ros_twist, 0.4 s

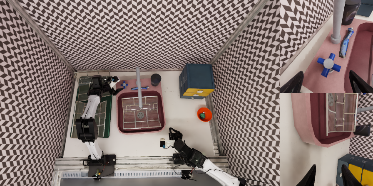R 178 -180 127, 74 31 -60, 62 3 78, 42. L 525 179 153, 44 -74 -50, -87 -49 -5, 79. Camera 89 27 1150, 35 0 -94, -1 -100 0

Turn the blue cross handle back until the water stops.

right_twist: {linear: {x: 0.000, y: 0.000, z: 0.000}, angular: {x: 0.00, y: 0.00, z: 0.00}}
right_gripper: {position: 0.042}
left_twist: {linear: {x: 0.001, y: 0.000, z: 0.002}, angular: {x: -0.02, y: -0.01, z: 0.00}}
left_gripper: {position: 0.078}
